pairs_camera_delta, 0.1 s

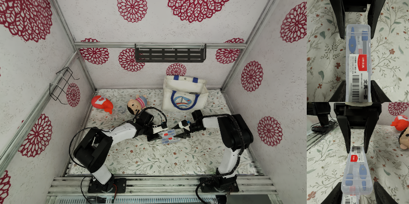R 138 196 883, -95 28 12, -15 -79 59, 49. L 39 208 869, 66 37 65, 16 78 -60, 36. Camera 886, 0 -64 -77

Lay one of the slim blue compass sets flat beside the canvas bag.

R: position x=-1 y=+5 z=+1 rotation rx=-0.5 ry=+0.2 rz=+0.1 grip=+1 | L: position x=-2 y=-1 z=+1 rotation rx=+0.0 ry=-0.3 rz=-0.2 grip=-36
